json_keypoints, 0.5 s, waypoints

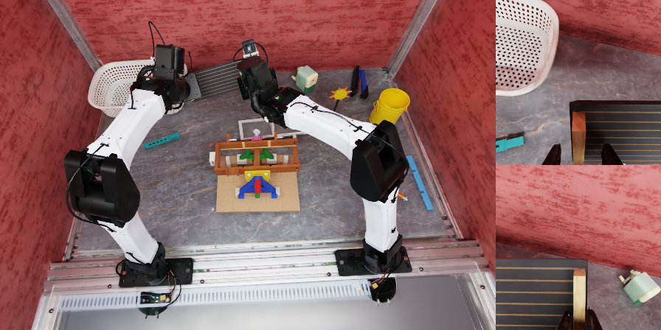R 501 -3 253, 94 3 -34, 10 -98 19, 8. L 481 197 219, 71 -8 -70, 9 -98 20, 31. Camera -133 34 831, 49 0 -87, -5 -100 -2
{"right": {"points": [388.4, -6.5, 294.2, 499.7, 10.5, 250.3, 502.5, -16.6, 255.7]}, "left": {"points": [396.3, 205.9, 303.0, 483.7, 171.8, 223.9, 479.0, 221.7, 213.7]}}

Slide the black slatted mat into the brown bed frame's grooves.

{"right": {"points": [401.5, -20.8, 299.6, 513.4, -7.9, 257.0, 515.4, -27.4, 261.0]}, "left": {"points": [346.4, 235.0, 340.4, 423.3, 194.1, 253.9, 421.4, 245.0, 243.7]}}
